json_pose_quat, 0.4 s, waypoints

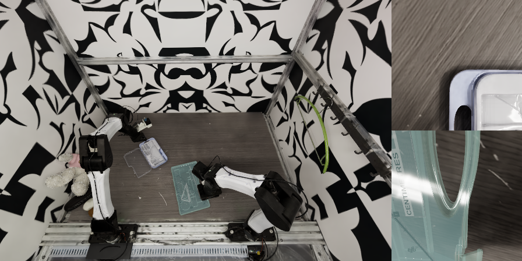R 153 -113 36, -3 10 -99, 26 -96 -10, 32. L 497 253 50, 21 -41 -89, -82 -57 7, 21. Camera -117 -59 889, 62 0 -78, -1 -100 0
{"right": {"position": [0.153, -0.113, 0.036], "rotation": [0.052, -0.990, -0.130, 0.009], "gripper": 0.032}, "left": {"position": [0.497, 0.253, 0.050], "rotation": [0.141, 0.865, -0.443, 0.191], "gripper": 0.021}}

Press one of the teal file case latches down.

{"right": {"position": [0.143, -0.128, 0.021], "rotation": [0.052, -0.990, -0.130, 0.029]}, "left": {"position": [0.498, 0.253, 0.052], "rotation": [0.139, 0.864, -0.444, 0.194]}}
